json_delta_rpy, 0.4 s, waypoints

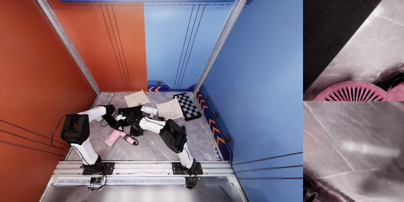R 222 80 27, -8 33 -94, 1 -94 -33, 0. L 271 211 33, -27 -43 -86, -44 -74 51, 66. Camera -54 -64 793, 65 0 -76, 0 -100 -1

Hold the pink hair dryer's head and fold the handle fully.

{"right": {"position": {"x": -24.8, "y": 2.1, "z": -1.6}, "rotation": {"roll": -0.2, "pitch": -0.3, "yaw": -0.3}}, "left": {"position": {"x": -0.4, "y": 1.1, "z": -0.3}, "rotation": {"roll": -2.7, "pitch": 2.1, "yaw": 0.0}, "grip": 0.27}}
